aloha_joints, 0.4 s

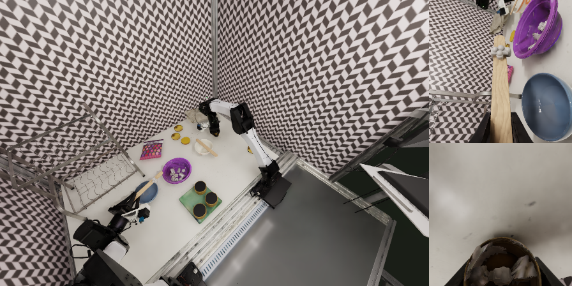R joints -5 142 125 -76 9 -54, 463 -370 34, -8 -17 -98, 76 -65 5, 64. L joints 12 95 33 38 65 94, 368 230 138, 58 -80 -18, -37 -6 -93, 19. Camera -33 141 765, 45 -45 -77, -71 -71 0
[0.212, 1.657, 0.570, 0.670, 1.132, 1.634, 0.20, -0.081, 2.482, 2.182, -1.323, 0.164, -0.943, 0.68]

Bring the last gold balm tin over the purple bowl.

[0.212, 1.657, 0.570, 0.670, 1.132, 1.634, 0.00, -0.084, 2.487, 2.175, -1.382, 0.171, -0.955, 0.87]
